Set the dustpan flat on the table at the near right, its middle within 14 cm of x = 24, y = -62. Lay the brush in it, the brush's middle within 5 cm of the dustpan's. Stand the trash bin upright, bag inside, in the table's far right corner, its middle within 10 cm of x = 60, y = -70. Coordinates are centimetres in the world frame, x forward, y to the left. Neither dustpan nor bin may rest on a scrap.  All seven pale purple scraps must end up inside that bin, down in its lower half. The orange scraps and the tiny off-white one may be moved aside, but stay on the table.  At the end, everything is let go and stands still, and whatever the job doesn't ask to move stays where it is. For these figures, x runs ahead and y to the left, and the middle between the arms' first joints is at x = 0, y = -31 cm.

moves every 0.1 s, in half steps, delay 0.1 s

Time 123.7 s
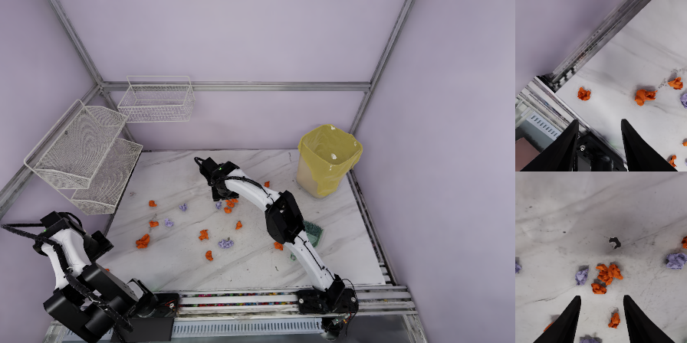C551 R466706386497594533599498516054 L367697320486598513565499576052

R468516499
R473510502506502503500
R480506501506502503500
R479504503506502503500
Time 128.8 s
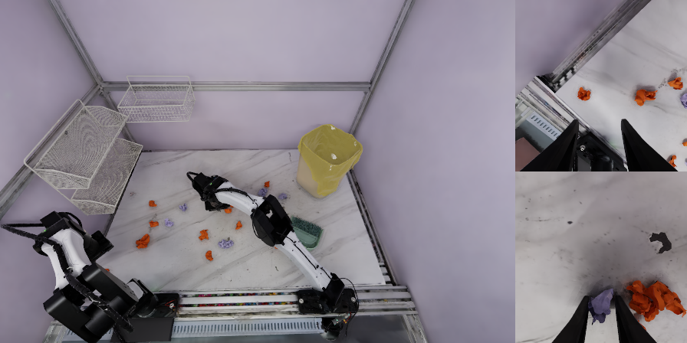C551 R457723386496594534599498517030 L367697320486598513565499576052

R494496499500500502494
R496496499500500502494
R496496497500500502494
R500500498500500500494
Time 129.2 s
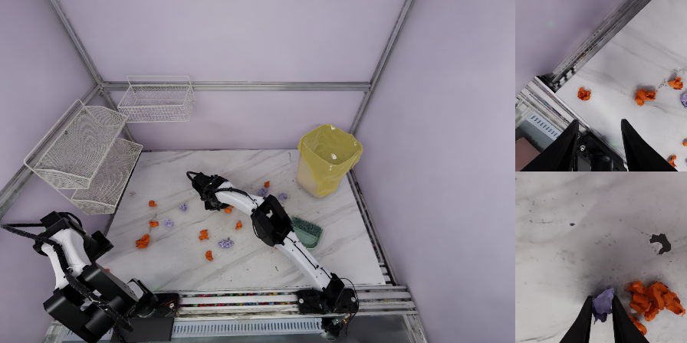C551 R457723386495594534599499517021 L367697320486598513565499576052

R500500498500500500494
R500500498500500500494
R502500498500500500494
R502500500500500500494
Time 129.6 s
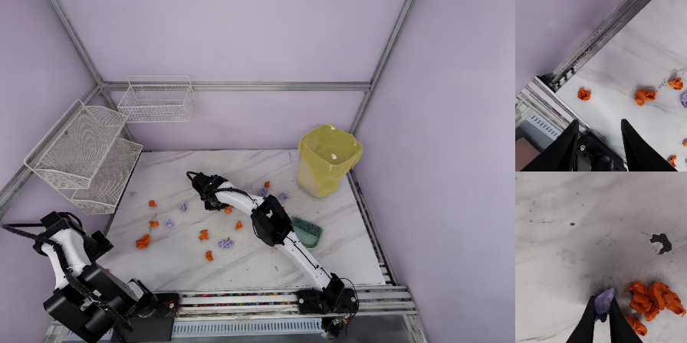C551 R457723386495594534599499517015 L367697320486598513565499576052

R502500500500500500495
R500500498500500500495
R500500498500500500507
hold
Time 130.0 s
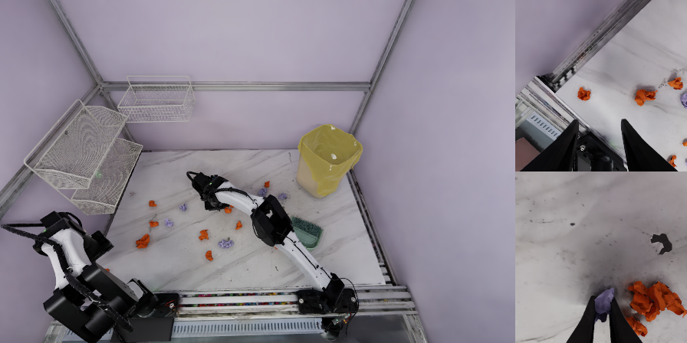C551 R457723386495594534599499517015 L367697320486598513565499576052

hold
R500496500
R500496500
R500496500
R500496500
R500496500
R500496500
R500496500
R500496500
R500496500
R500494500
R511468506
R523442510502502500500
R542402515504502501500
R559368522506504503500
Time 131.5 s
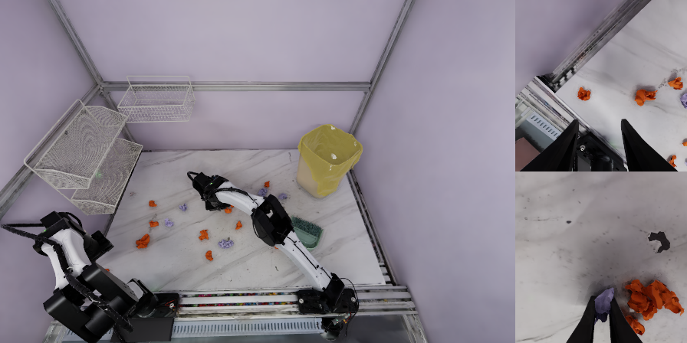C551 R459721386496594534599498516015 L367697320486598513565499576052

R574350528508504503500
R583352527508502501500
R590372521506502499500
R592390517
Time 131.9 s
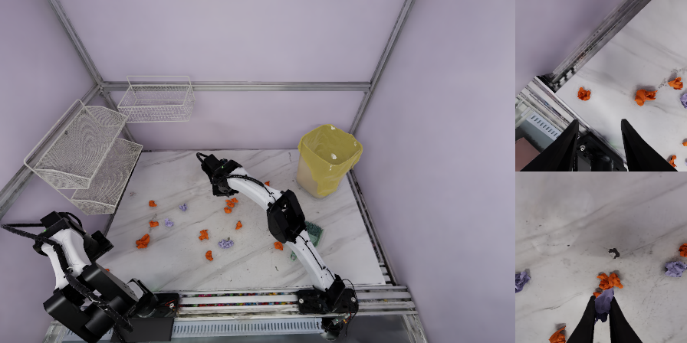C551 R470697393493592539599502512015 L367697320486598513565499576052

R599398516503500496500
R600398518505500497500
R604392521506500499500
R606392519508500501500
